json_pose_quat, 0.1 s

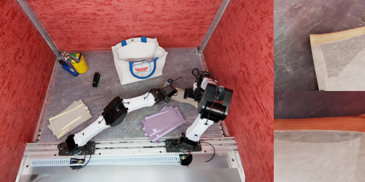R 292 -415 16, 6 4 -100, -31 -95 -5, 92. L 344 -243 14, 56 -32 -77, -51 -86 0, 3. Camera -115 -40 934, 47 -1 -88, -3 -100 -1
{"right": {"position": [0.292, -0.415, 0.016], "rotation": [0.022, -0.987, 0.156, -0.025], "gripper": 0.092}, "left": {"position": [0.344, -0.243, 0.014], "rotation": [0.088, 0.906, -0.248, 0.331], "gripper": 0.003}}

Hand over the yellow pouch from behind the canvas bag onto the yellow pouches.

{"right": {"position": [0.299, -0.400, 0.035], "rotation": [0.079, -0.984, 0.128, -0.098], "gripper": 0.090}, "left": {"position": [0.339, -0.240, 0.006], "rotation": [0.082, 0.909, -0.253, 0.320]}}
